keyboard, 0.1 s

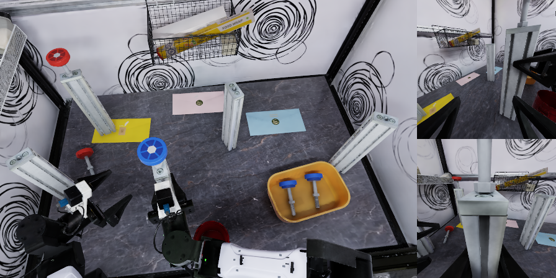R -115 595 226, -28 -3 96, 96 0 28, 30. L -243 627 223, 72 -2 70, 70 4 -72, 89. Camera 865, -1 87 50, 100 1 0

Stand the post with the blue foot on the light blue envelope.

R> d3 r1 w1 x19
